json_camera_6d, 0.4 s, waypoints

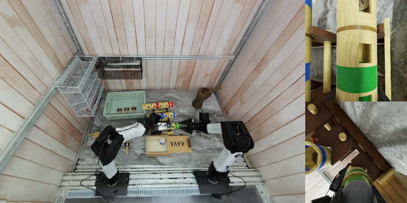R 202 179 927, -91 4 42, 12 98 17, 35. L 51 191 918, 43 20 88, 10 96 -26, 46. Camera 904, 0 -63 -77
{"right": {"position": [0.202, 0.179, 0.927], "rotation": [0.400, -0.208, 0.893, 0.119, 0.977, 0.174], "gripper": 0.035}, "left": {"position": [0.051, 0.191, 0.918], "rotation": [0.897, -0.205, -0.391, 0.104, 0.959, -0.263], "gripper": 0.046}}

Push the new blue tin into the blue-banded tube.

{"right": {"position": [0.201, 0.178, 0.926], "rotation": [0.393, -0.217, 0.893, 0.117, 0.976, 0.185], "gripper": 0.058}, "left": {"position": [0.053, 0.192, 0.920], "rotation": [0.894, -0.200, -0.401, 0.100, 0.961, -0.257], "gripper": 0.062}}
